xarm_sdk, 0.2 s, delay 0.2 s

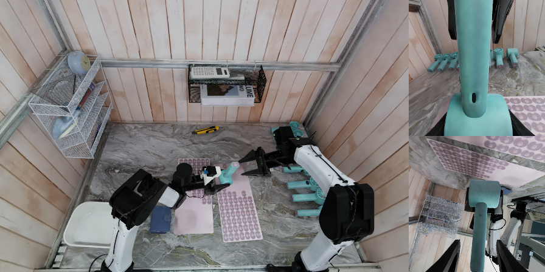R 334 -127 202, 2 87 -50, -96 -12 -24, 49. L 334 -66 121, 18 -98 -7, -97 -17 -16, 52. Camera -93 48 896, 64 -3 -76, -2 -100 3
right.set_servo_cartesian([334.5, -127.5, 201.5, -154.4, 56.3, -61.4])
right.set_gripper_position(441)
left.set_servo_cartesian([333.7, -66.3, 121.2, -112.9, -80.0, -147.0])
left.set_gripper_position(472)

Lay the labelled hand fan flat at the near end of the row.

right.set_servo_cartesian([338.5, -120.4, 190.4, -160.0, 61.6, -68.7])
right.set_gripper_position(443)
left.set_servo_cartesian([333.7, -65.9, 109.1, -126.2, -81.8, -135.2])
left.set_gripper_position(99)
